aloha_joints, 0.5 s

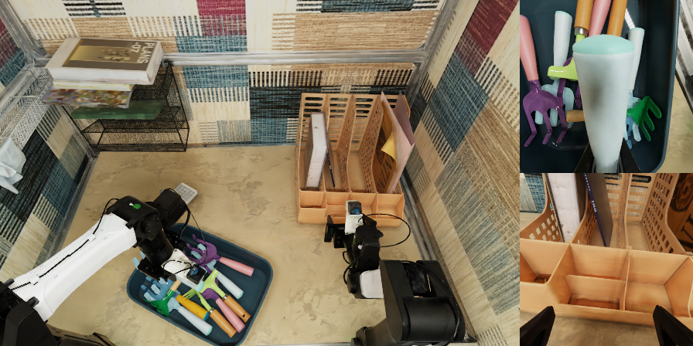R joints -2 87 14 54 -1 -4, 367 -317 82, 95 -3 -33, -1 -100 6, 94. L joints -31 83 70 -78 9 90, 191 154 139, -11 -14 -98, -85 52 2, 19. Camera -115 -55 899, 63 -1 -78, -3 -100 -1
[-0.550, 1.449, 1.227, -1.355, 0.165, 1.578, 0.20, -0.034, 1.511, 0.249, 0.951, -0.010, -0.067, 1.00]

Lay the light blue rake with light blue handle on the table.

[-0.359, 1.527, 1.306, -1.366, 0.126, 1.616, 0.00, -0.034, 1.511, 0.249, 0.951, -0.010, -0.067, 1.00]
